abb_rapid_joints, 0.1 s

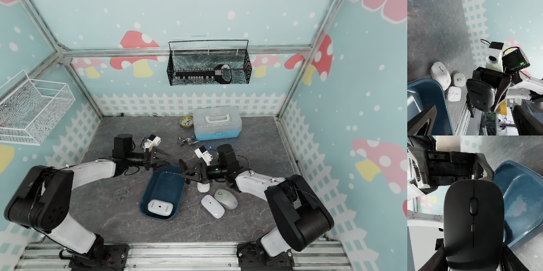R joints 26 92 40 19 -61 48, 257 -17 150, -1 96 -27, 23 -26 -94, 56. L joints -12 99 48 14 73 -44, 320 74 163, 4 -98 -18, -18 -18 97, 92. Camera -53 -78 797, 63 0 -78, 0 -100 0
T_ROB_R: MoveAbsJ [26.3,92.0,39.6,19.4,-60.6,47.5], vmax, fine, tool0;
T_ROB_R: g_MoveTo 55.6;
T_ROB_L: MoveAbsJ [-11.9,99.0,47.7,14.2,73.0,-43.9], vmax, fine, tool0;
T_ROB_L: g_MoveTo 91.5;

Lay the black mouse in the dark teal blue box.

T_ROB_R: MoveAbsJ [26.2,98.6,36.8,52.1,-56.8,74.0], vmax, fine, tool0;
T_ROB_R: g_MoveTo 14.5;
T_ROB_L: MoveAbsJ [-12.6,103.7,41.2,52.1,68.5,-75.6], vmax, fine, tool0;
T_ROB_L: g_MoveTo 92.5;
